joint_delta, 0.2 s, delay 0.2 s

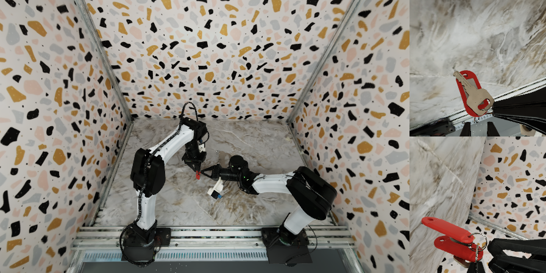R joints 44 95 38 39 -29 -115, 251 60 139, 25 93 -28, -20 33 92, 2. L joints -32 113 103 -91 18 -13, 256 90 155, -31 -17 -94, -25 -93 25, 15. Camera -144 77 874, 64 -3 -76, -1 -100 3

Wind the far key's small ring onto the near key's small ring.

R500500500499500500498 L498496478518498496501
